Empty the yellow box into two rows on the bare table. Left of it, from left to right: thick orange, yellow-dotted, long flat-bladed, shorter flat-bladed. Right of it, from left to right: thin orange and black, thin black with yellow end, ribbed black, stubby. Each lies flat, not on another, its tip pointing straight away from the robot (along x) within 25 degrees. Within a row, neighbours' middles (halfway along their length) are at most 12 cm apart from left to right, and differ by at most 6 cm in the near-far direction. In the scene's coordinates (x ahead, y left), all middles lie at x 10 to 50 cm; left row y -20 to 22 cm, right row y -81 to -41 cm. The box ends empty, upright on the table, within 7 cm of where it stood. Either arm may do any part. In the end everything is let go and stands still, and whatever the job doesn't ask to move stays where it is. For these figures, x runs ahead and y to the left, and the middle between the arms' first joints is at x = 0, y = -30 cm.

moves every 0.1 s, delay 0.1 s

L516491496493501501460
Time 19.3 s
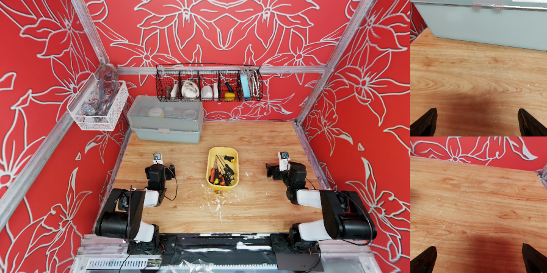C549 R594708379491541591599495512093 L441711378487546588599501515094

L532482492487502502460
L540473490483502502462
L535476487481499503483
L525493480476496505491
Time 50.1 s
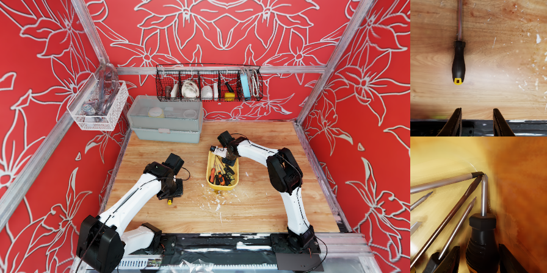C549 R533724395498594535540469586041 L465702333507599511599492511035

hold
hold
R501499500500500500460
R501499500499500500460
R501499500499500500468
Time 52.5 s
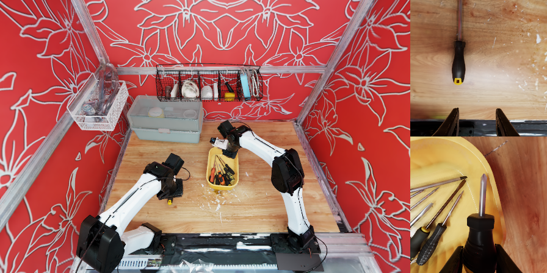C549 R534706394499594533540470587033 L465702333507599511599492511042

R534472473501503502490
R539482475501506503490
R538491476500508503490
R535494478500511505490
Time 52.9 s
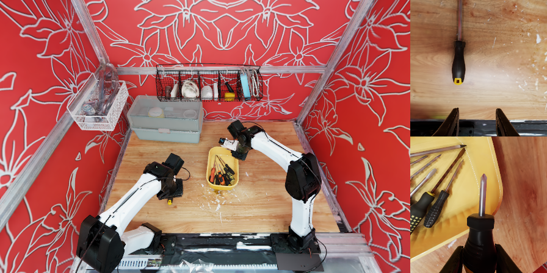C549 R546700386502595532544471585033 L465702333507599511599492511042

R532493481502515508490
R528492482502516508490
R529491482502517509490
R529491482502518509490
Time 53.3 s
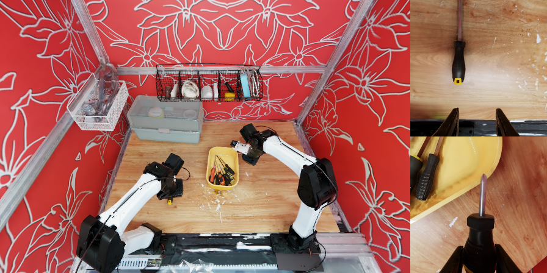C549 R559701380504596528556474579033 L465702333507599511599492511042

R528493481501517508490
R530494480501518508490 L512499505498499499500
R531495479501518508490 L524498510496498498500
R529497478500517508490 L530498512495497497500
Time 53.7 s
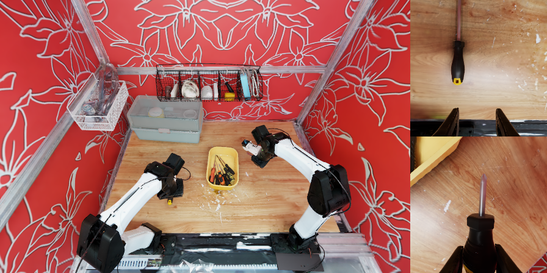C549 R570700375504596527570478568033 L466702333506599509599493510042

R529496479500517508490 L535497514494495496500
R528496479500516508490 L537496515493494496500
R529498477499516507490 L539496516493494496500
R530499475499516507490 L540497514492494496500
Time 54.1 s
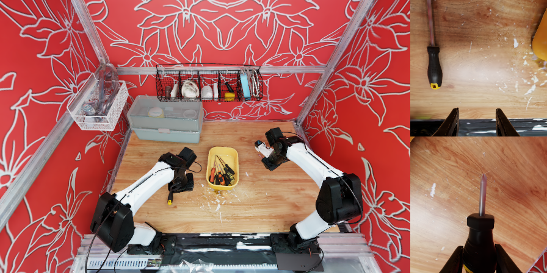C549 R582700369504597525583483553033 L478701339509600503599490512042

R530499474498517507490 L539497512491493496500
R529500475498516507490 L538497511491493496500
R529501475498516507490 L538497511490493496500
R528504474498516507490 L538498510489494497500
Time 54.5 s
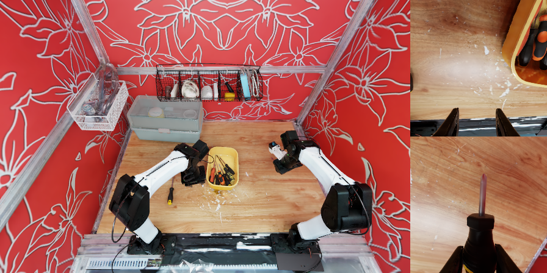C549 R594700364504597522592488537033 L491700345514599498598487516042

R526506474498515507490 L537498509489494497500
R525510476498515507490 L538499508489494497500
R523515478498515507490 L537498507488494497500
R522517479499515507490 L536498506488494498500
